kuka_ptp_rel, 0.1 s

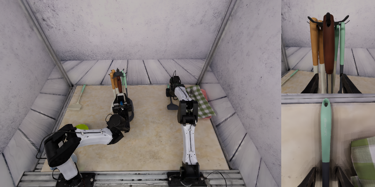R joints 0 150 129 -39 -2 -1, 626 -312 17, 53 0 -85, -1 -100 -1, 30. L joints -55 99 51 70 -61 21, 358 53 307, 97 15 22, 15 -99 -1, 37. Camera -148 -54 891, 67 0 -74, -1 -100 0

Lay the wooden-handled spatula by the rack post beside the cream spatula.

R: GRIP(30.7)
L: PTP_REL {A1 0.94, A2 0.17, A3 0.99, A4 -1.16, A5 0.73, A6 -0.53}
L: GRIP(38.4)
